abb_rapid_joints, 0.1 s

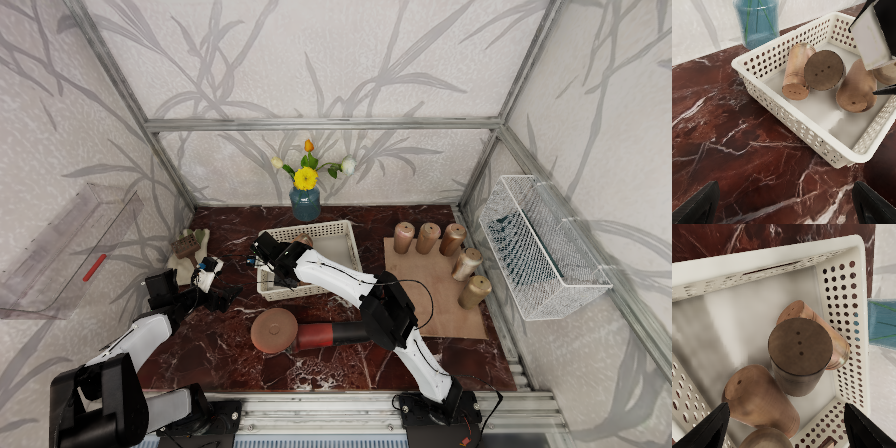R joints 53 130 116 -49 23 -35, 382 94 131, 57 12 -81, 82 -16 55, 83. L joints 16 75 31 1 45 33, 329 274 127, 69 -55 -48, -62 -79 1, 95. Camera -91 -45 878, 64 -1 -76, -4 -100 -1
T_ROB_R: MoveAbsJ [53.1,130.0,116.3,-48.5,23.0,-35.5], vmax, fine, tool0;
T_ROB_R: g_MoveTo 83.0;
T_ROB_L: MoveAbsJ [16.4,74.8,30.5,1.0,45.1,32.9], vmax, fine, tool0;
T_ROB_L: g_MoveTo 94.7;

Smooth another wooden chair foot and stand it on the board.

T_ROB_R: MoveAbsJ [53.0,133.1,120.0,-48.0,24.7,-37.2], vmax, fine, tool0;
T_ROB_R: g_MoveTo 84.0;
T_ROB_L: g_MoveTo 94.8;
